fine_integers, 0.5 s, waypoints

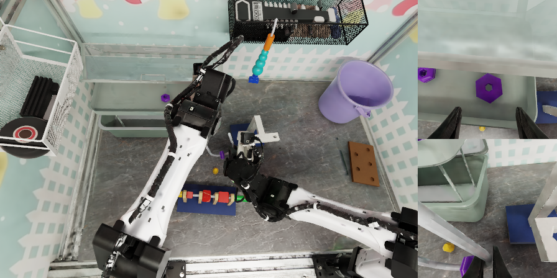R 365 49 120, 85 16 -49, 10 -98 -15, 9. L 468 160 225, 66 4 -75, 7 -100 0, 60. Camera 127 179 750, 40 -8 -91, -4 -100 7
36470,4927,11975,-25705,-236,-14718,877,46794,15961,22488,-29163,-992,-11081,5963

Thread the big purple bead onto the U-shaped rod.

36470,4927,11976,-25715,-256,-14698,0,48389,15853,20761,-29129,-1273,-11062,6010
